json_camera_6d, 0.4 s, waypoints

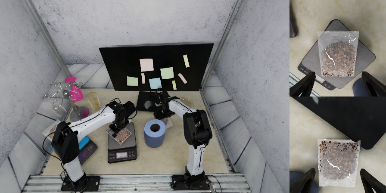R 129 148 971, -10 48 87, 89 -36 30, 86. L -159 205 834, -15 55 82, 64 -58 50, 87. Camera 882, -1 -66 -75
{"right": {"position": [0.129, 0.148, 0.971], "rotation": [-0.452, -0.801, 0.392, 0.887, -0.355, 0.296], "gripper": 0.086}, "left": {"position": [-0.159, 0.205, 0.834], "rotation": [-0.754, -0.601, 0.265, 0.640, -0.581, 0.503], "gripper": 0.087}}

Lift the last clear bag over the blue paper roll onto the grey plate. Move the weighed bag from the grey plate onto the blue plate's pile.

{"right": {"position": [0.130, 0.140, 0.969], "rotation": [-0.423, -0.824, 0.377, 0.899, -0.329, 0.290], "gripper": 0.087}, "left": {"position": [-0.162, 0.212, 0.836], "rotation": [-0.755, -0.596, 0.274, 0.638, -0.570, 0.518], "gripper": 0.087}}
